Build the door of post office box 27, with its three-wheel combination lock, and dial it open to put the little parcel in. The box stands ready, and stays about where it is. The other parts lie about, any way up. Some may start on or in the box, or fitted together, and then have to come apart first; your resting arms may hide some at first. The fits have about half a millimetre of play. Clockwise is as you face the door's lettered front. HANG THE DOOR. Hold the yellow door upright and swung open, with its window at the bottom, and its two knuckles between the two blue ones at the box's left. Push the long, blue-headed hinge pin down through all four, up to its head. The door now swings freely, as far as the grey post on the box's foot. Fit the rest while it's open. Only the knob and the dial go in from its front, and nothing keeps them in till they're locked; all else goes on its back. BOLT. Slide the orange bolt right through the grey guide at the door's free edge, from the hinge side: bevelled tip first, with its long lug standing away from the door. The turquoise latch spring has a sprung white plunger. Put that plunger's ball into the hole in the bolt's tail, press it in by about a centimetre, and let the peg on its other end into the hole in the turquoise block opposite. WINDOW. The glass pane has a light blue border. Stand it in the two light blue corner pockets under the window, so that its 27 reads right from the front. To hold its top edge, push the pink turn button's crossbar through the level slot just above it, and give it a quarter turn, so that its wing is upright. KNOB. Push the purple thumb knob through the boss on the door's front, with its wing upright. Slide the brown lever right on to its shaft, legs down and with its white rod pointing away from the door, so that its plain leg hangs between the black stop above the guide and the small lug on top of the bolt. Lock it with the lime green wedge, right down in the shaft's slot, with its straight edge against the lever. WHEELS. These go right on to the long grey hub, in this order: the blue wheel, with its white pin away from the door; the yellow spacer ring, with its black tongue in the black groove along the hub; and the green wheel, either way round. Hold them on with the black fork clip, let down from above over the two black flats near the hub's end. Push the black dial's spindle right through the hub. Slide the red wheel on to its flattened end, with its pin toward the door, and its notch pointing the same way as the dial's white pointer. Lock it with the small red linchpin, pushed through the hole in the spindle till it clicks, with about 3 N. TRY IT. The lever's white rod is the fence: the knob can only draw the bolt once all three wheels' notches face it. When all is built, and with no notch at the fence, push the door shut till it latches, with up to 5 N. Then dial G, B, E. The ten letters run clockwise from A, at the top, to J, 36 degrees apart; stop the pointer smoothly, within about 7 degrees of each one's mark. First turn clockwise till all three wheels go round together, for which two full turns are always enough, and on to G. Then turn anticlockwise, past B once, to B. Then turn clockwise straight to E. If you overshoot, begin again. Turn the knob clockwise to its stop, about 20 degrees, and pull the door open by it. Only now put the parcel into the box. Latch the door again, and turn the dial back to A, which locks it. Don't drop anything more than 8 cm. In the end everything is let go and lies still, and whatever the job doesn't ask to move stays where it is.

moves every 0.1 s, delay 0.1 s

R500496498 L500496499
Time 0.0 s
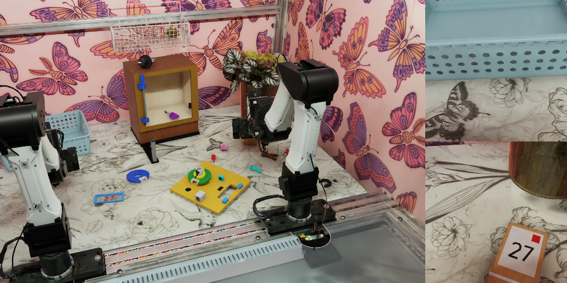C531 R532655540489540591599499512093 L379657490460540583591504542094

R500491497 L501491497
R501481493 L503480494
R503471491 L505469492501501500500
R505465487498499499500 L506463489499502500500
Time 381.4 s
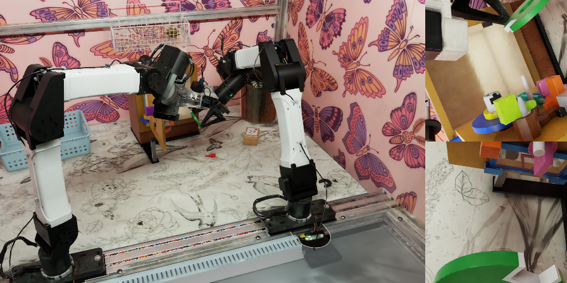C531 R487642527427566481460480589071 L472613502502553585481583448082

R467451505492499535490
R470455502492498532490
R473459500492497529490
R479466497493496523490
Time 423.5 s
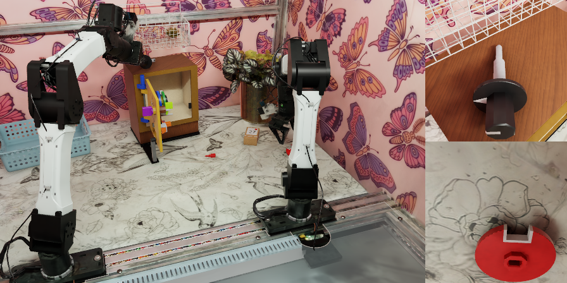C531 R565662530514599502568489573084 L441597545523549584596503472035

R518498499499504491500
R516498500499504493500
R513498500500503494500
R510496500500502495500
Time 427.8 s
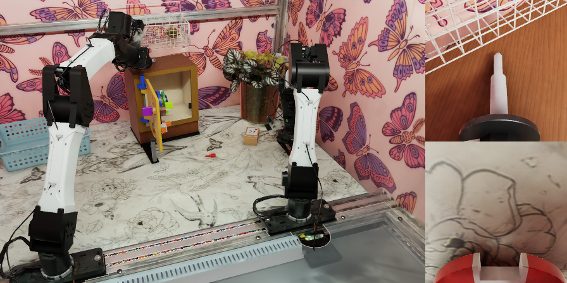C531 R573676529523597498569485571071 L444605554523550583596503472022

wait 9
R499497501 L498497499
R499493501 L495494497
R495485501501499502490 L493490489
R490478501501498503490 L491486480
R482471500501496506490 L488482469502501502490
R476464500502494508490 L484479459504503504490
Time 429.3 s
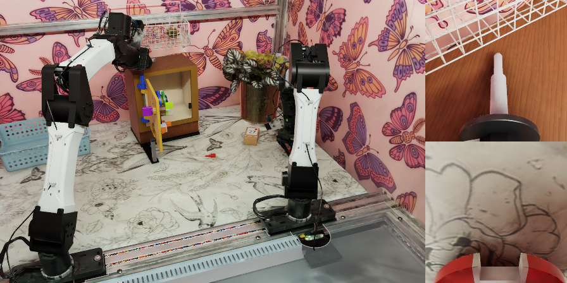C531 R572675529520598497569488571071 L444605553523549584596503472022

R467463499504492511490 L481479458508506507490
R460465498504490514490 L478479463513509510490
R456469497504489515490 L477480471518512512490
R455471496503489516490 L479481477521514514490
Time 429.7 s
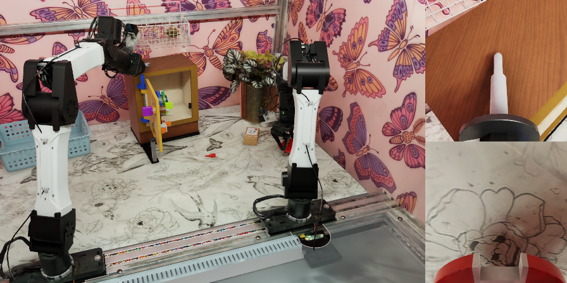C531 R564669529509600500565494576071 L439605542524548584594510467022

R455471497504489517490 L483482479523515516490
R455470498504489518490 L485483479524516517490
R455469499505489518490 L488481479525517517490
R453468499505488518490 L489479478526518517490
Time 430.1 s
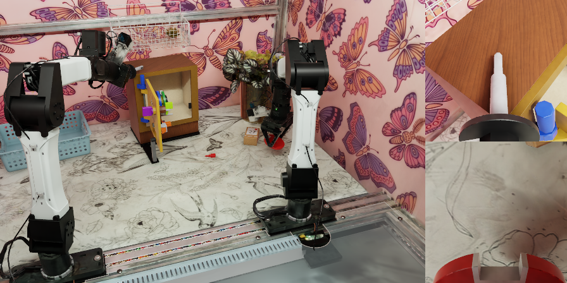C531 R550664528491600502556504583071 L432607535530537588586531458022

R451467498505488520490 L490480478526518517490
R450466497505488521490 L492481478526518517490
R449465497506487522490 L494482478526518517490
R448463497506487523490 L495484477526519517490
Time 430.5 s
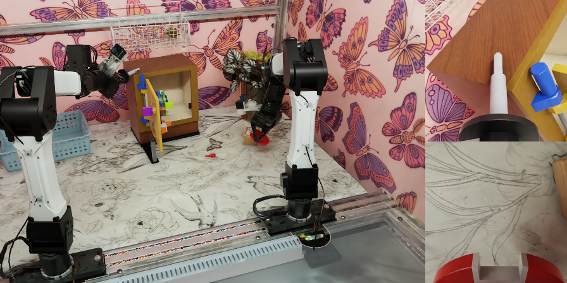C531 R539660528475597502546510588071 L428609532537527589575548454022

R460468498505490517490 L499482481521515513490
R460467498505490518490 L499484480520515513490
R458466497505489519490 L500487479520515514490
R465469497505490516490 L500487481517513511490
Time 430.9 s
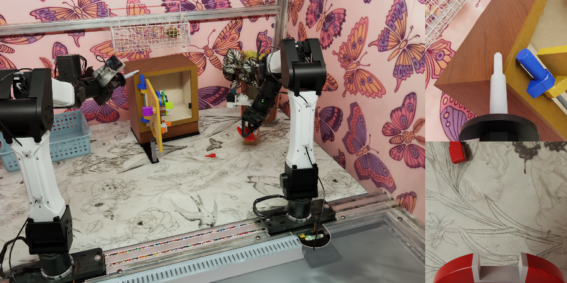C531 R526655528458591501534515593071 L426610528547516587560566455022

R461468497505489518490 L498490480518513513490
R458467497504488520490 L499493478519514514490
R453465497504487523490 L499499476521516516490
R450465497504486524490 L498503476522517517490
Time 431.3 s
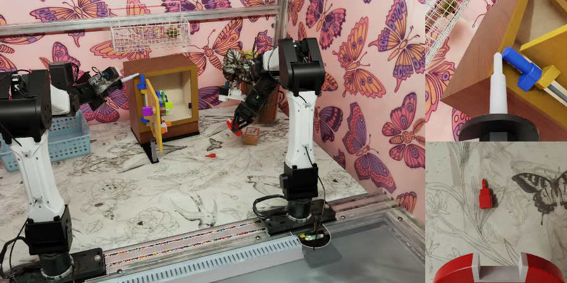C531 R518650528446584500524515596071 L425611524554510584549577459022

R453469496503486524490 L500504477523518517490
R454471497503486523490 L501510478522518518490
R457470498504487523490 L503517478520518518490
R458469499504487523490 L503520478519518517490
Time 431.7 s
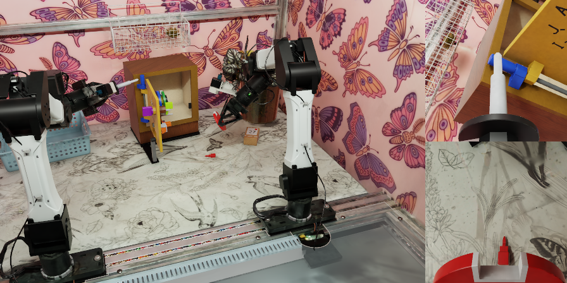C531 R506644528431572493508517598071 L424613519564503576530591471022

R460468499504487522490 L504521478519518517490
R460468500504487522490 L503523478519517517490
R460468498504487523490 L504522479518516516490
R460467497504487524490 L504521481516515514490
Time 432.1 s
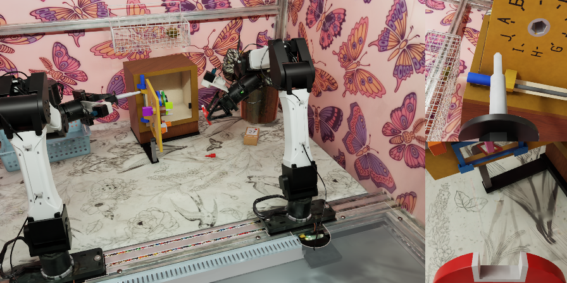C531 R495639529420559487494514599071 L424619515575500566511598487022

R460466497504486525490 L503517484512512511490
R459464498504485526490 L501515486508509508490
R462465498504486525490 L500511489503506504490
R466466496503487523490 L499510492499504502490
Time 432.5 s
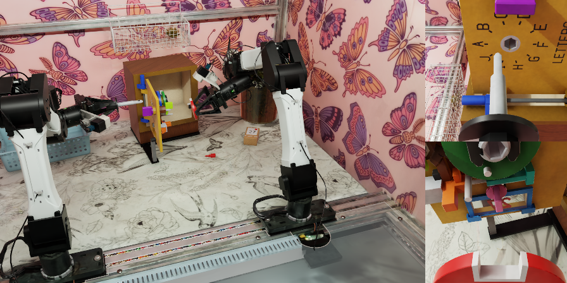C531 R483633530412540476477508597071 L426622512582500558498600503022

R475470494502490519490 L499510494497502500490
R481473495502492516490 L498510495495501499490
R488479494501495511490 L501510498494501498490
R492482496501496508490 L504510500494501498490
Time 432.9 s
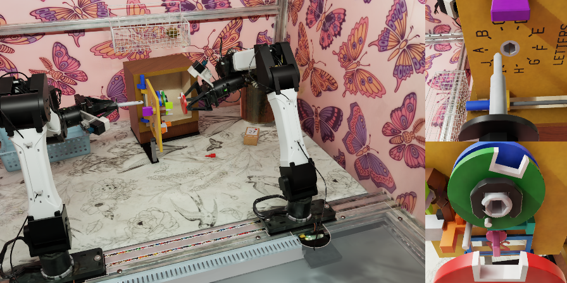C531 R478630530409530471470503595071 L426622511582500557497600506022

R494485496500497506490 L507510505494501498490
R494486496500497505490 L509508508495501498490
R492488493499498504490 L510505510495501498490
R490488492498498503490 L509500511497500499490
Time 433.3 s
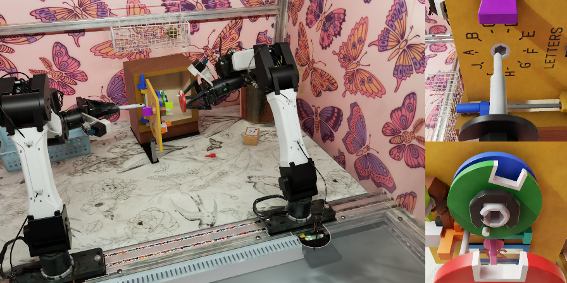C531 R477628530409527470469500595071 L427625512583501556498600503022

R488490492499498502490 L505496509
R488491492 L502497506497499499490
R489491493 L501499504496499499490
R492492494 L501500504496500499490
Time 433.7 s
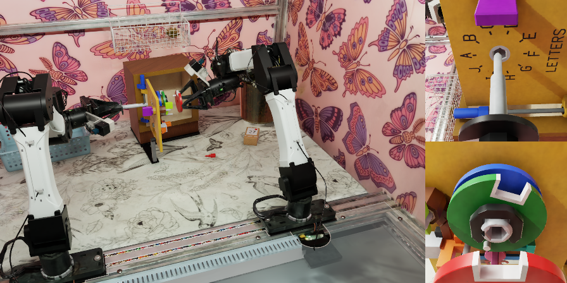C531 R474628529409526468467500595071 L429624514583500556497600503022

R492491494 L501500503496500499490
R492489493 L501499503497500499490
R493489493 L501500502
R495487494
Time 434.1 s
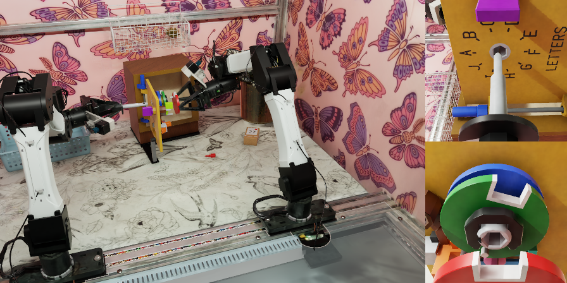C531 R471629528409526468467502594071 L429624514583501556498600502022

R498485495
R499485496
R500485495
R500485495
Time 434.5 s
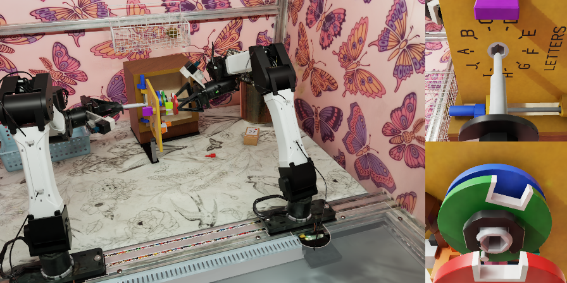C531 R471629528409526468467503594071 L429625515583502556498600500022

R500486495
R499490496
R499496498
hold
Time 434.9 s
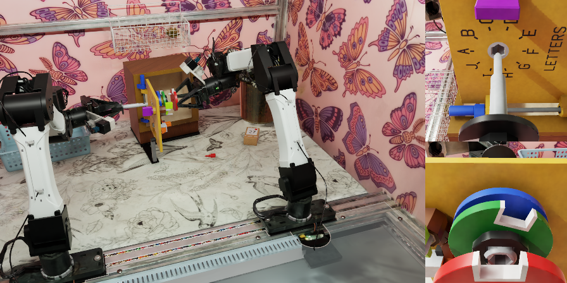C531 R471625527409525468467500594071 L429625515583502556498600500022

R500502500
R500502500
R500502500
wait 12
R499502501499501501490
R498502501
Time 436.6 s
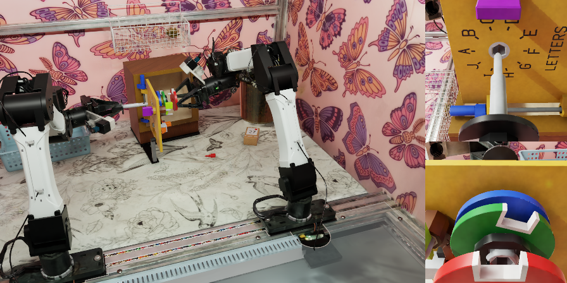C531 R471625527409525468467500594071 L429624515583501556498600500022

R497501501500501502490
R495497501
R496495501
R497493500
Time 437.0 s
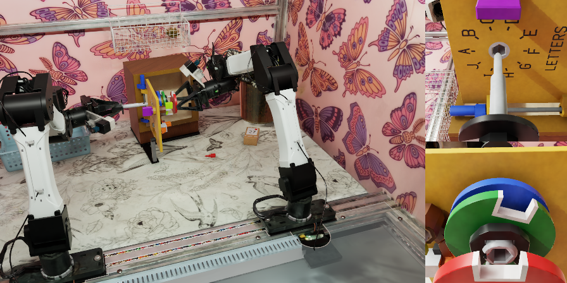C531 R470628527408524469468502595071 L429624515583501556498600500022

R498493500
R499493500
R498494499
R496494498
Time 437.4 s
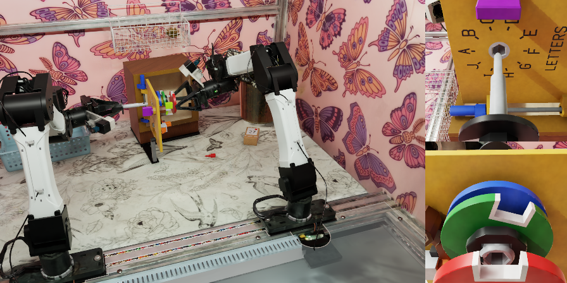C531 R469628527408523469468502595071 L429624515583501556498600500022

R494495497
R493495496
R493494497
R494493497
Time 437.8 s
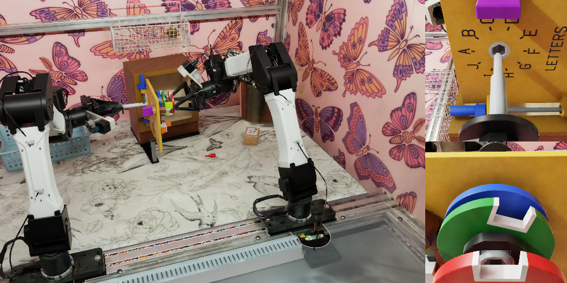C531 R468628527408523469468502595071 L429624515583501556498600500022

R495493496
R497494497
R500494499
R501494500
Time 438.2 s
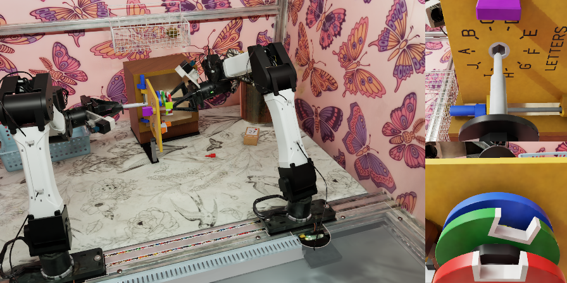C531 R466628526408522468467502594071 L429624515583501556498600500022

R501494500
R501494500
R500496500
R500499501
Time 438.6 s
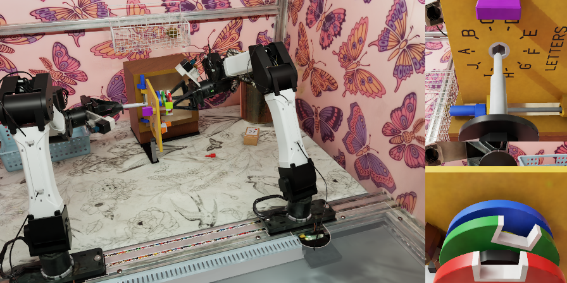C531 R467626526408522468467501595071 L429624515583501556498600500022

R500502501
R500503501
R500503501
R500503501
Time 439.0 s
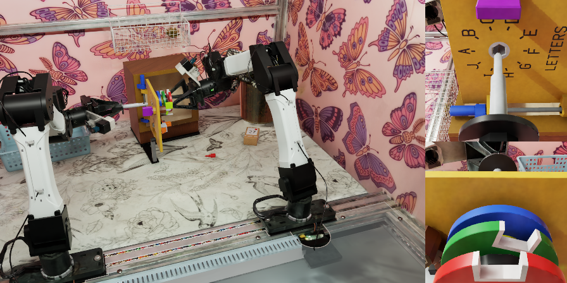C531 R467625526408523469468500595071 L429624515583501556498600500022

R500502501
hold
hold
L502501501500498499490
L503502503501497498490
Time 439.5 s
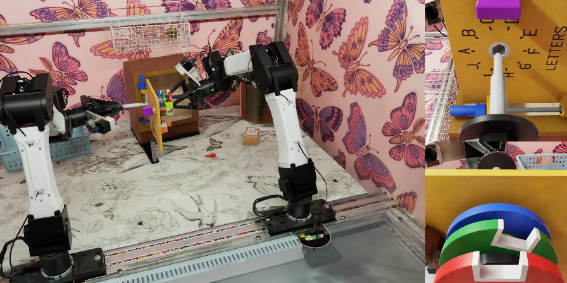C531 R467626526408523469468500595071 L429624515583501556498600500022

L502503503500497498490
L500506502499497498490
L498509501497497498490
L498511501496497499490
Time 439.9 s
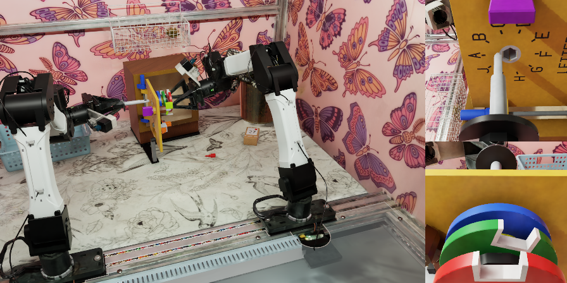C531 R467626526408523469468500595071 L430622515583499556499600505022

L498512501496497499490
L498512501496497499490
L499511500496498499490
L499508501497499499490
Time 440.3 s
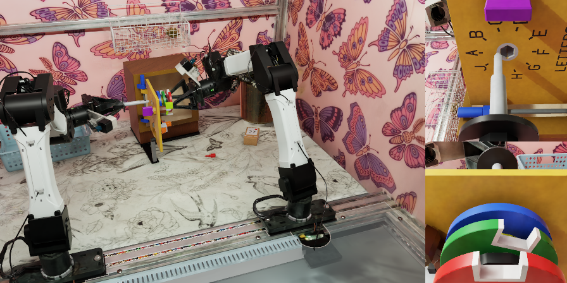C531 R467626526408523469468500595071 L430623515582499558499600503022

L500504500
hold
hold
hold
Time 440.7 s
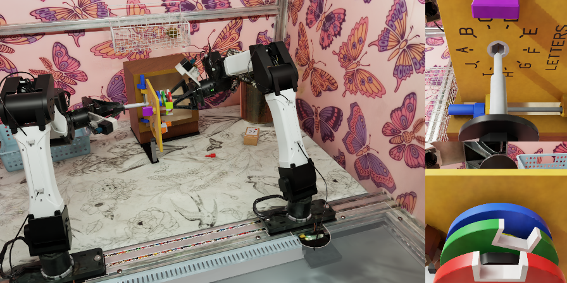C531 R467626526408523469468500595071 L429625515581500558500600501022

hold
R499501500500500500508 L501499501500500500508
L501500501
hold
hold
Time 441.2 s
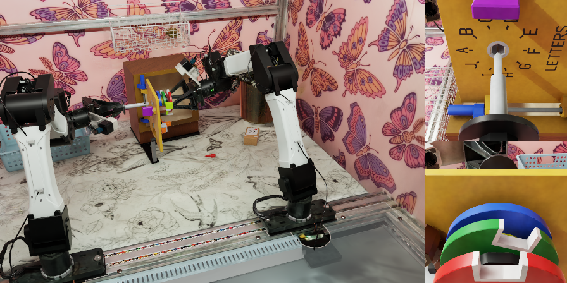C531 R467626526408523469468500595071 L430625515581500558500600501022

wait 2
L501500501
L501500502
L503500502
L503499502
L504498503
L504498503
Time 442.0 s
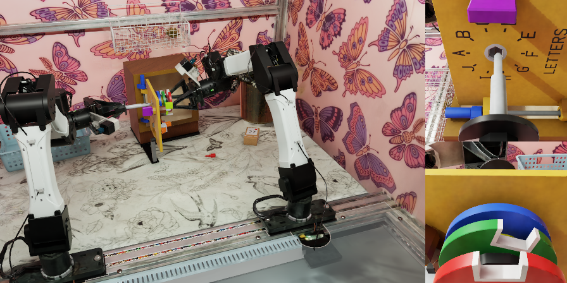C531 R466626526408523469468499595071 L431626516581500558500600500022

L504497503
L503497503
L502497503
L502497503
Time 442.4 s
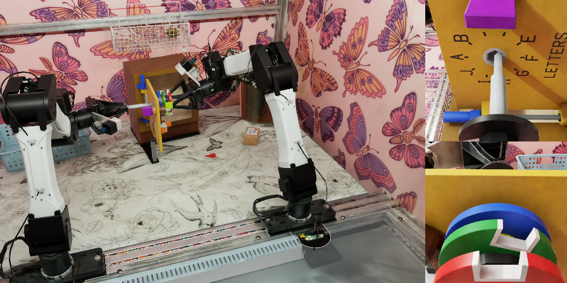C531 R466626526408523469468500595071 L432626516581500559500600500022

L502496502
L502496502
L502497502
L502496502
L502497502
L501497502
L501497502
L500498501
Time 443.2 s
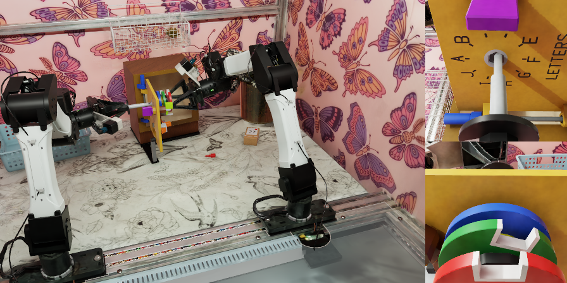C531 R466626526408523469468500595071 L433625516581500559500600500022

hold
L498500500
L498500500
L498500500
L498500500
L498500501
hold
L501499501
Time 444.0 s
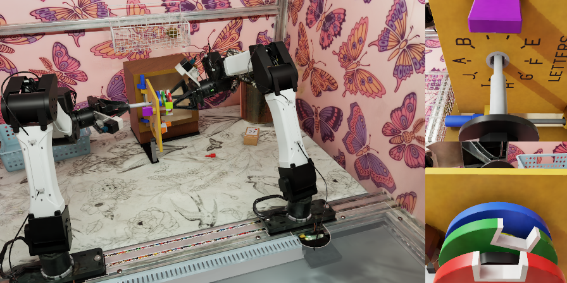C531 R466626526408523469468500595071 L433625517581500558500600501022

L504500501
L506500502
L508500503
L509500504
L510500504
L510500504
